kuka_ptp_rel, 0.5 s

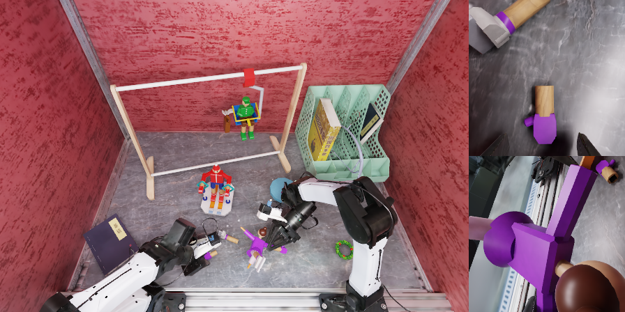R joints 27 115 65 -72 -64 -74, 161 -57 91, -61 69 -39, 67 18 -72, 14. L joints -30 52 15 -26 16 29, 145 162 27, 23 -47 -86, -90 -43 -1, 55. Camera -119 73 890, 63 -1 -77, 0 -100 2

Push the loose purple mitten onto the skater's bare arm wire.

R: GRIP(0.0)
L: PTP_REL {A1 -2.09, A2 4.90, A3 -1.22, A4 6.43, A5 -1.35, A6 -1.91}
L: GRIP(55.1)
